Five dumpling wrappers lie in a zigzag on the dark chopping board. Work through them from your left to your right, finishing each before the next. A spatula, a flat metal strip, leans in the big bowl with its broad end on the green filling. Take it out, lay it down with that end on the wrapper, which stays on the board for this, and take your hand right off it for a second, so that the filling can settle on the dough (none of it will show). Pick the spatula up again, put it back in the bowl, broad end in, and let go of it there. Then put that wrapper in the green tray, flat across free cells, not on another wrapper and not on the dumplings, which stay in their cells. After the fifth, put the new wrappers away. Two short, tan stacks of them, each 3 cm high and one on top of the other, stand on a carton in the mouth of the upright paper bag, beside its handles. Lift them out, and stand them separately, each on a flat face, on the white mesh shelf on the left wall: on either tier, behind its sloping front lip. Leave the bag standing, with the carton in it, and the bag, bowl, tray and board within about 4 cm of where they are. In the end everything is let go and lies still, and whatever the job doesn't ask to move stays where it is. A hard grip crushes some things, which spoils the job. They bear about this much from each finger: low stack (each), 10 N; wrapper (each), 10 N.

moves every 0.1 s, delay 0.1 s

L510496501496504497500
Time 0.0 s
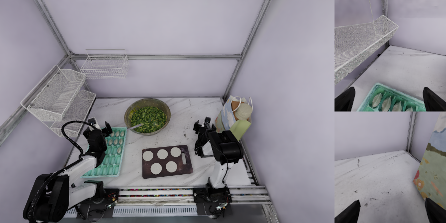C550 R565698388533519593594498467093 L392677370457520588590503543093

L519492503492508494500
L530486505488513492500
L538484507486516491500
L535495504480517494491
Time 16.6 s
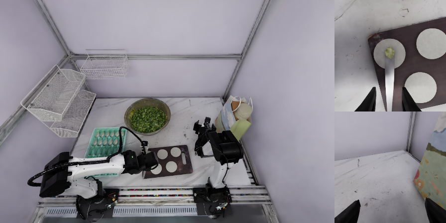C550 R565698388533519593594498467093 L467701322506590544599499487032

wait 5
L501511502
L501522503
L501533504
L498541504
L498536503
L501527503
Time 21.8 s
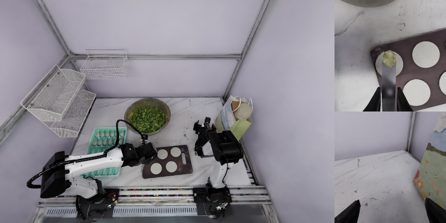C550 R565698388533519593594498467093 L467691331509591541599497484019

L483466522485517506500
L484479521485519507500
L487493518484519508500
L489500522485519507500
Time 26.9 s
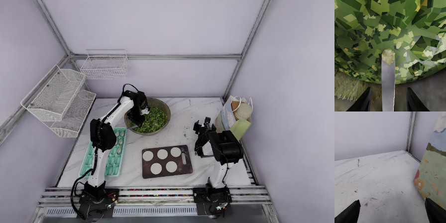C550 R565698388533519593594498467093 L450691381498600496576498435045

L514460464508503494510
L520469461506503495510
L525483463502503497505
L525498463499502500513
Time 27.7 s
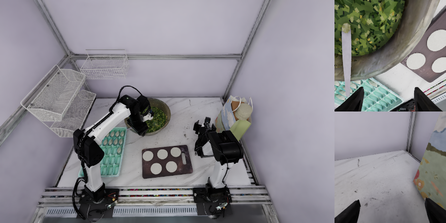C550 R565698388533519593594498467093 L460678355503600500570498428072

L517522466498500503507
L516530471
L515536476500500501500
L513538480
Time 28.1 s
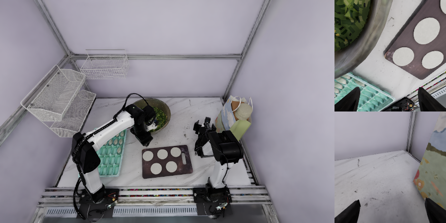C550 R565698388533519593594498467093 L464686344499600495568497426078

L512537486502500499500
L512533491503500498500
L511530494503500498500
L509521497503500498500
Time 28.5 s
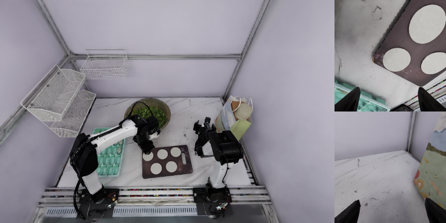C550 R565698388533519593594498467093 L466696339499600495567497425078

L508518497
L506516497
L505517495
L504515495
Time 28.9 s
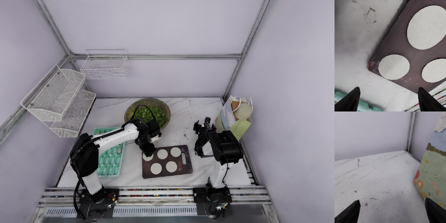C550 R565698388533519593594498467093 L467701338500600496566497425078

L503514495
L502514495500500501500
L502514495
L502514495
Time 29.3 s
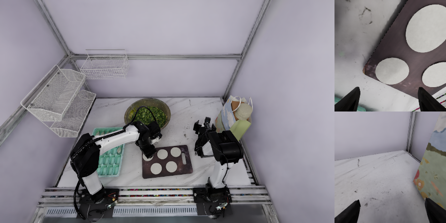C550 R565698388533519593594498467093 L468703338501600497566497425078

L501514494
L500513494
L499511495
L499510496
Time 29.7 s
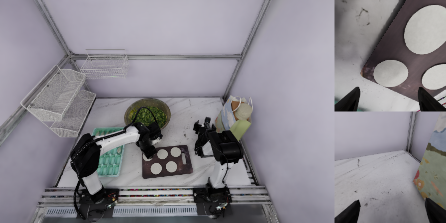C550 R565698388533519593594498467093 L469704338502600498566497425078

L499510495
L499509496
L499507497
L499505499
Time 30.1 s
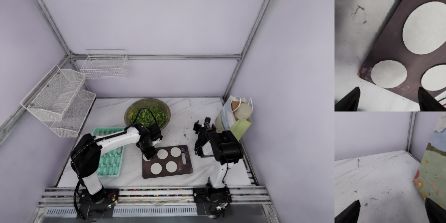C550 R565698388533519593594498467093 L469705336501600497566497425078

L498504500
L499502500
hold
hold
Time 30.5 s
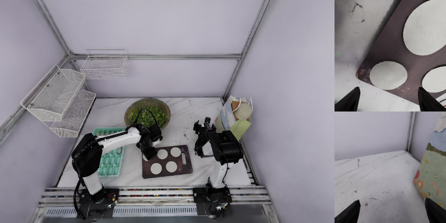C550 R565698388533519593594498467093 L469707336500600497566498425078

hold
L498507501
L498514501
L498519500
L500520502
L502515504
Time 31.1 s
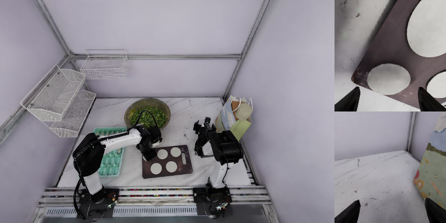C550 R565698388533519593594498467093 L467712335498600495566498425078

L503511505
L502506504
L502504504
L502504504
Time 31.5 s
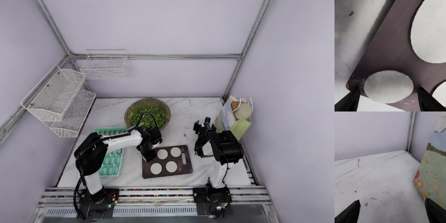C550 R565698388533519593594498467093 L467714335498600496566498425078

L502505504
L502505504
L502505504
L503505503502501499495
L503505503501501498495
L502505503501501498495
L501505503501500499495
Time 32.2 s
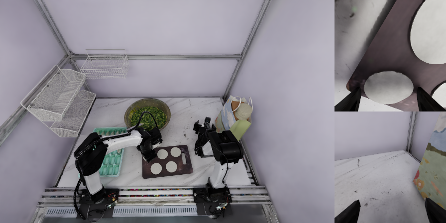C550 R565698388533519593594498467093 L468714336499600497566498425074

L502505502500501499495
L501504501500501500495
L501504501500501500495
L500504500500501500495
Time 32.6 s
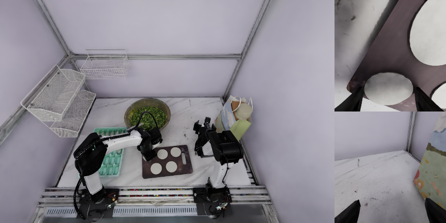C550 R565698388533519593594498467093 L468714336500600498566498425068

L499504500499500500495
L499504500
L499504499
L499504499
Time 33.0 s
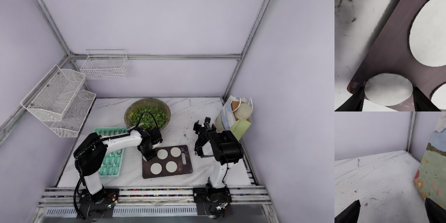C550 R565698388533519593594498467093 L468714336500600498566498425065

L499504499
L499496499
L499489499
L499482499
L499475499
L501472501
L501472501
L499477499
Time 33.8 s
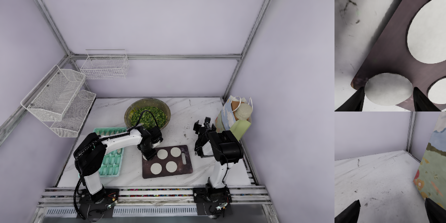C550 R565698388533519593594498467093 L469711337500600498566498425065

L499481498
L499483499
L500483500
L501483500
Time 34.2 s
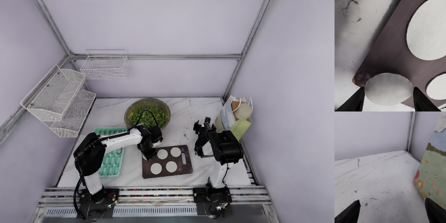C550 R565698388533519593594498467093 L468710336498600496566498425065

L501483500
L501484501
L501488500
L500495499
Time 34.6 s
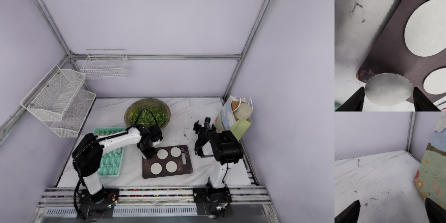C550 R565698388533519593594498467093 L469706337500600498566498425065

hold
L500502499
hold
hold
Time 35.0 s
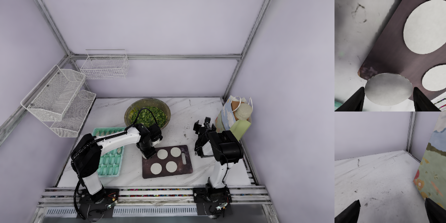C550 R565698388533519593594498467093 L468705336500600498566498425065

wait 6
L492496498
L484490495
L471485491500499501500
L462480487500498501500
L465483487
L464488486499498501500
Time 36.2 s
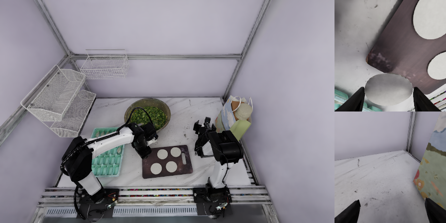C550 R565698388533519593594498467093 L459700335501600499568498427065

L461493484499498502500
L456495483499497502500
L455494483499497502500
L455496483499497501500
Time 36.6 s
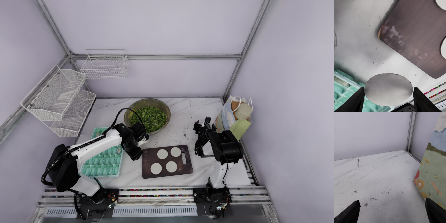C550 R565698388533519593594498467093 L447697331501600499571499430065

L455499483499498502500
L454502482498498502500
L455502482498499502500
L456503482498499502500
